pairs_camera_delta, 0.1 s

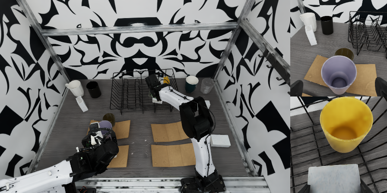R 87 -28 980, 16 -5 99, 98 16 -15, 57. L -212 173 733, -20 -50 84, 98 -18 12, 95. Camera 868, -3 -62 -78

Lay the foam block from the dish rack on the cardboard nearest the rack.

R: position x=+15 y=-11 z=-88 rotation rx=+2.6 ry=-4.1 rz=-3.8 grip=-5 | L: position x=+0 y=+0 z=+0 rotation rx=+0.0 ry=-0.1 rz=+0.0
